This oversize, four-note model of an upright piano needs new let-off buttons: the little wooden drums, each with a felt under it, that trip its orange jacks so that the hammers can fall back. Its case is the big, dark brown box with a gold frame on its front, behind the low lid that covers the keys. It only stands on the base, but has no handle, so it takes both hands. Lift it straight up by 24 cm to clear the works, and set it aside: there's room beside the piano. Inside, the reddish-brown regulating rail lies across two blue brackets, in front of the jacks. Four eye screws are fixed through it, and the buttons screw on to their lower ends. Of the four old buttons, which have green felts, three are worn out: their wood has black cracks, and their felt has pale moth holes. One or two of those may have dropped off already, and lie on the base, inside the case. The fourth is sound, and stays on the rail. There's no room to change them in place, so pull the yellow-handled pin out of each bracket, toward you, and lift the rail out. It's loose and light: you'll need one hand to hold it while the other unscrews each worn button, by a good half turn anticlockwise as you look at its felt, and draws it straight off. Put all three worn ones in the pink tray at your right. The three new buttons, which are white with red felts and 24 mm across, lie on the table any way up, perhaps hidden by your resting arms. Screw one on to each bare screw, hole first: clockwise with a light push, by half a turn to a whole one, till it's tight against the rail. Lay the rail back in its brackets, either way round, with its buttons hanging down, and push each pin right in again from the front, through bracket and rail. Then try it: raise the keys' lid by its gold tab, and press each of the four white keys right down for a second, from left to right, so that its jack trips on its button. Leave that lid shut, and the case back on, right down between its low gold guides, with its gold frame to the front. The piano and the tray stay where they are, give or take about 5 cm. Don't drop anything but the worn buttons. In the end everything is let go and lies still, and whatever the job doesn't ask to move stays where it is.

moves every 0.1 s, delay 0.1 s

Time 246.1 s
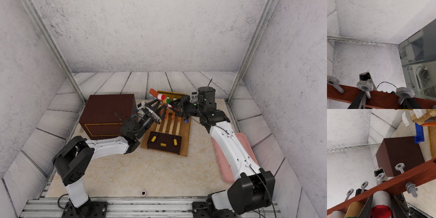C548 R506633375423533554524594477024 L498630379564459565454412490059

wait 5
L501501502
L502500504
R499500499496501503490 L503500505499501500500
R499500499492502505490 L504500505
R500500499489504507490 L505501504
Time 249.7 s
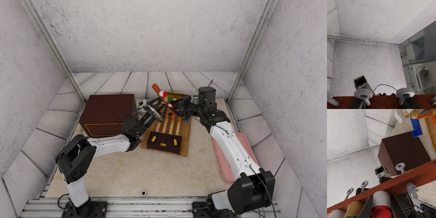C548 R507633375423533555513592464024 L499630381566459564454412491048

L499498501500499499460
L499498501
L499498501
L500498501
L499498501
L500498501
hold
hold
L500498500
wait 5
R499499499501499500515
R499499499501499500515
R499499500500500500511
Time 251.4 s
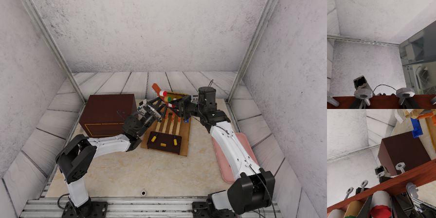C548 R506633374422532553514592464037 L499629382564459564453412491048

R503500503
R504501504 L499503499
R504500504 L499503499
R512498500499504499500 L499503499
R518495497499505499500 L499503499
R519494495499505500500 L499503499
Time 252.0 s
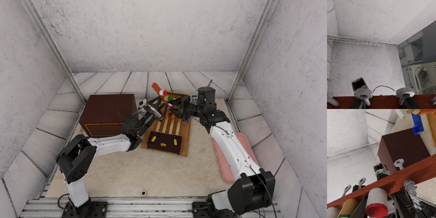C548 R506632373422533553514592463038 L499629382564458564453412491048

R518493494499505500500 L499503499
R515496495499503500500 L500502499
R513499496497503500500
R512501497497502500500
R510500496
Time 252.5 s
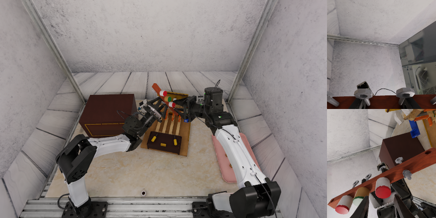C548 R512630371425533557512592462038 L500629381565459564453412491048

R509498496498501501500
R506498497
R504498498
R502499499 L500500500495502504490
R502500500 L500501500489505508490
